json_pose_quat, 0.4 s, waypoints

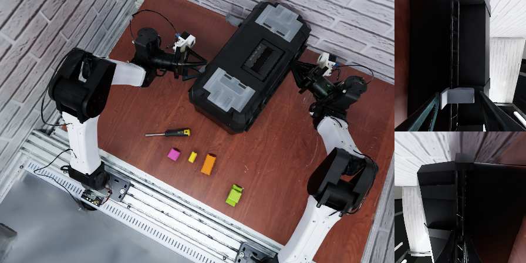R 619 -115 108, 35 94 -2, -2 -1 -100, 12. L 471 152 115, 27 -96 -5, 1 -5 100, 65. Camera 143 3 754, 20 10 -97, 44 -90 -1
{"right": {"position": [0.619, -0.115, 0.108], "rotation": [0.691, -0.701, 0.131, -0.120], "gripper": 0.012}, "left": {"position": [0.471, 0.152, 0.115], "rotation": [0.682, 0.718, 0.099, 0.096], "gripper": 0.065}}

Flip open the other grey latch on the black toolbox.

{"right": {"gripper": 0.000}, "left": {"position": [0.476, 0.152, 0.123], "rotation": [0.689, 0.708, 0.119, 0.096]}}
